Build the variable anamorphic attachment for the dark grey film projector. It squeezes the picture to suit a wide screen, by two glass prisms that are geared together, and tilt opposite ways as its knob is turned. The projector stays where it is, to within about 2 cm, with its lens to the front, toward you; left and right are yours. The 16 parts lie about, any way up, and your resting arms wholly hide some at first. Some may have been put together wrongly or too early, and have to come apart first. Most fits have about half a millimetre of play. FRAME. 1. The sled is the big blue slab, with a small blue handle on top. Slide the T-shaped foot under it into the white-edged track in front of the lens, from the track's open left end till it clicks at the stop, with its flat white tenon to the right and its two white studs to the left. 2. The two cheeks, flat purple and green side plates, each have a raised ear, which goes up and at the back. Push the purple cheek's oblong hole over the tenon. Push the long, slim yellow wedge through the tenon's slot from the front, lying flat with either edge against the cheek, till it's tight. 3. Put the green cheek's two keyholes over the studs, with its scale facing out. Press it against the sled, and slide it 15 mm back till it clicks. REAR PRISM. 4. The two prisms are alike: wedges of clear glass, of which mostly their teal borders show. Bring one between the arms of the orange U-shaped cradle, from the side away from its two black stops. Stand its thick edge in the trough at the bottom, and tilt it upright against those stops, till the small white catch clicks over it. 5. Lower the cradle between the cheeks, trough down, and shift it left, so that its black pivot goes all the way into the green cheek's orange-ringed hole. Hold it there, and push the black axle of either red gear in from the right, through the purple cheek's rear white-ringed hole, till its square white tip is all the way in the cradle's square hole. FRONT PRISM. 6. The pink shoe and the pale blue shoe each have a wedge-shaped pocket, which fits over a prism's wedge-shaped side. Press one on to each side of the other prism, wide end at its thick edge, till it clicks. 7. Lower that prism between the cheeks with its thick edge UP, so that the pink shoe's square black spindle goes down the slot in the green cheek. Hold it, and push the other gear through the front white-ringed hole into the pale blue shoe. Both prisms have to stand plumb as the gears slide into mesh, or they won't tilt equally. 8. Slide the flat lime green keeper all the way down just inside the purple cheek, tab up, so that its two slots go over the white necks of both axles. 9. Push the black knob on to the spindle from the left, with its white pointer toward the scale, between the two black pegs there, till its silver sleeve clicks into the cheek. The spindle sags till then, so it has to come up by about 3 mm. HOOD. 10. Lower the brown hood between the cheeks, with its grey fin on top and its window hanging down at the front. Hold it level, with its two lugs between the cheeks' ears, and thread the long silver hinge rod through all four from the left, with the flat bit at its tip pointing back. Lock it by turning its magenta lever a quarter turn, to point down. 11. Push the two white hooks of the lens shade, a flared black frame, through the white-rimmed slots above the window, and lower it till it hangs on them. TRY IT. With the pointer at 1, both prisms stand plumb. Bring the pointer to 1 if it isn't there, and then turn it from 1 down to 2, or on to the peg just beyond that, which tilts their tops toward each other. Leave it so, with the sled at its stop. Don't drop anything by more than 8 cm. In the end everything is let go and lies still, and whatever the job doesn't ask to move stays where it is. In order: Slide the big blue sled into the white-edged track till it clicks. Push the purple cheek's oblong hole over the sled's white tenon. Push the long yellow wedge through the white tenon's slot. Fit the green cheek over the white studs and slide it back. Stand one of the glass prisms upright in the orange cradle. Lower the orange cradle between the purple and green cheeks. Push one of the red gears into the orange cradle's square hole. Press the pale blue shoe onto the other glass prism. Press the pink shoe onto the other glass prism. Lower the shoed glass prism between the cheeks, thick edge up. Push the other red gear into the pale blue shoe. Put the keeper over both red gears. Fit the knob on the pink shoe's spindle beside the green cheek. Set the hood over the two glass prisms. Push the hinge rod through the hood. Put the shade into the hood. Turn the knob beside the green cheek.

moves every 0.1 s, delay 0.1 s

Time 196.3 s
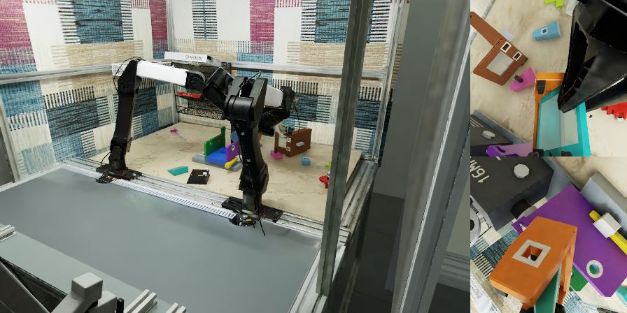C522 R524600569456556570483571432013 L514591571573565521494537407013

R499507500491498500490
R499508499490498500490 L500501498
R499507499489498500490 L500500497
R499506498487498499490 L501500497
R499506498486498499490 L501500497
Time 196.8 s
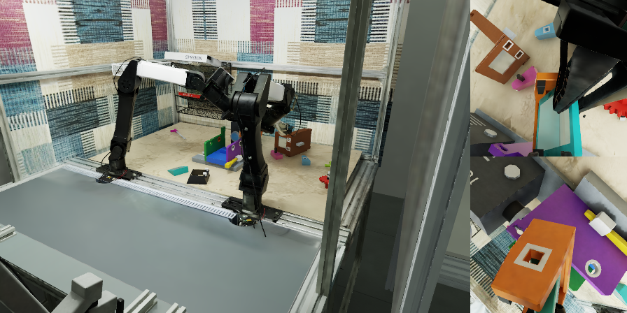C522 R523600571454562563485565425013 L514591571573565522495537407013

R500506497485498499490 L501500496
R500507497485498500490 L501500496
R500507497485498500490 L501500496
R500507496485498500490 L501500496
R499506495485498500490 L500500498
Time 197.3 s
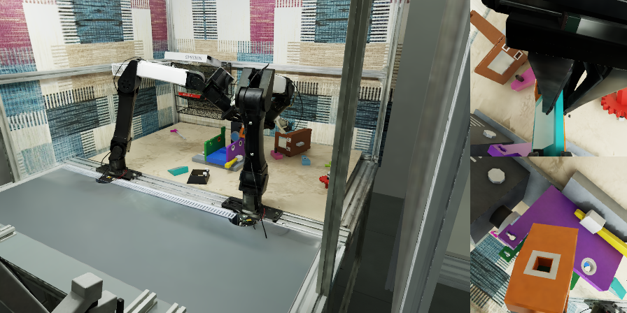C522 R524600573453571552488554416013 L514591571573565521494537407013

R499507495485498500490 L500500498
R499507495485497500490 L500500498
R499506497485497500490 L500500498
R500506498485498500490 L501500497
R500506497488499500490 L501500497
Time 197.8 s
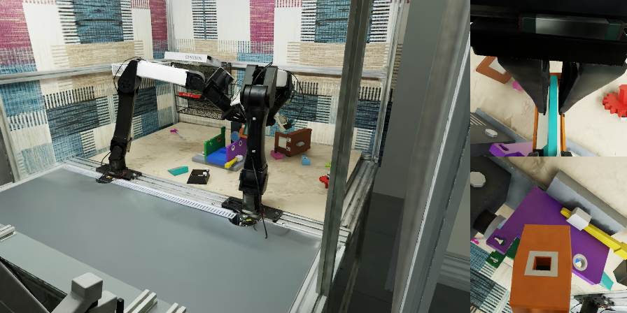C522 R523599574452578539492540409013 L514591572573565522495538407013

R500507496492500501490 L501500496
R500507495495501501490 L501500496
R500507496496501501490 L501500497
R500507496496501501490 L501500497
R500507496496501501490 L501500497
R500506496496501501490 L501500497
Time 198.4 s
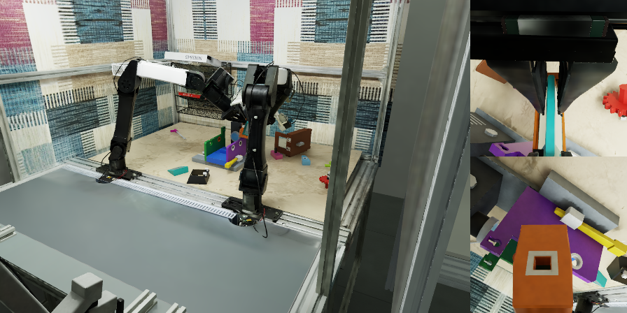C522 R523599574452581534494536407013 L514592572573565522495537407013

R500506497496501501490 L501500498
R500506498497501501490 L501499498
R501505498 L501499499
R501503499 L501498499
R501503499 L501497499
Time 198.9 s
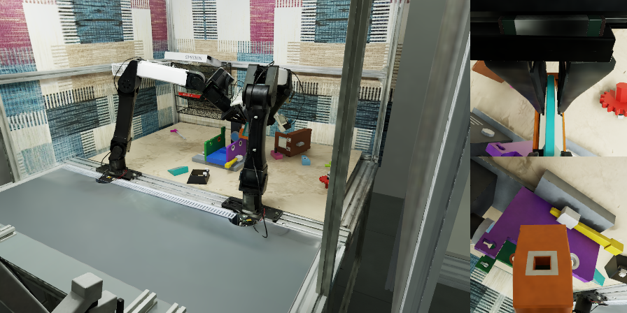C522 R523600573451581532493534406013 L514592571572566521494536407013

R501503499 L501498500
R501503499 L501497500
R500503499 L501497500
R500502500 L501497500
L502497500
L502496501
L502496501
R501501502499500500490 L502496500
R501501503498500500490 L502496501
R501501503 L502496501
R501499503 L502495501
R501497503 L502493501
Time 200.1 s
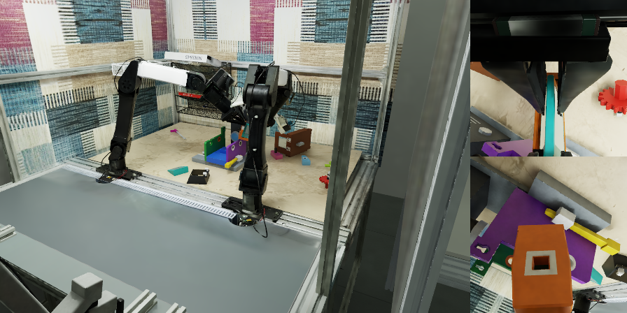C522 R523602573450581530493531405013 L514594571571567521493536407013

R502497503 L502493501
R502497503 L502493500
R501497503 L502493500
R501497503 L501494500
R501498503 L501494500
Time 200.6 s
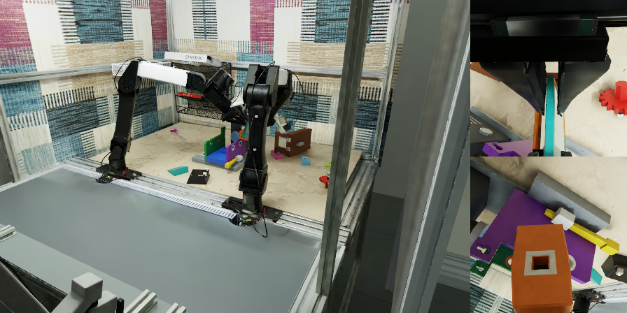C522 R523601573450582530494531405013 L514593571572567521493536407013

R501498502 L501495500
R500499502 L500495500
R500499502 L500495500
R500499502 L500495500
R500499502 L500495500
R500499502 L500496500
L500496500
L500496500
L500496500
L500496500
L500496500
L500496500
R500499502 L500496499
R500499504 L500497499
R500500503 L500497499
R500500503 L501497499
